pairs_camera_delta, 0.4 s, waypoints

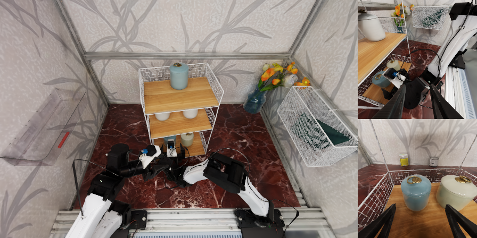R -40 153 915, -6 -64 77, 100 -5 4, 95. L -66 174 672, 86 -8 51, 41 71 -58, 48. Camera 880, 1 -63 -77

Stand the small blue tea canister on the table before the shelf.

R: position x=-11 y=-37 z=+40 rotation rx=-0.5 ry=-0.8 rz=-1.5 | L: position x=+0 y=+0 z=+0 rotation rx=+0.0 ry=-0.1 rz=-0.1 grip=-1
